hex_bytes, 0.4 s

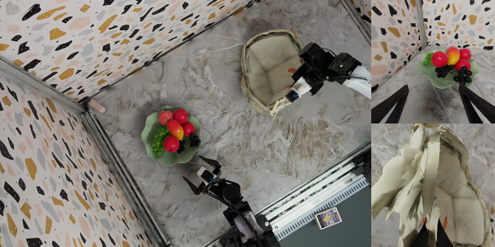R 399 1280 300, -35 93 -11, -66 -16 73, 4. L 34 1324 3, -78 22 59, 61 5 79, 92. Camera 1430, 0 99 13, 100 0 0

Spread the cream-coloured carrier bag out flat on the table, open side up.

800800800800800800FFF800800800800800800000
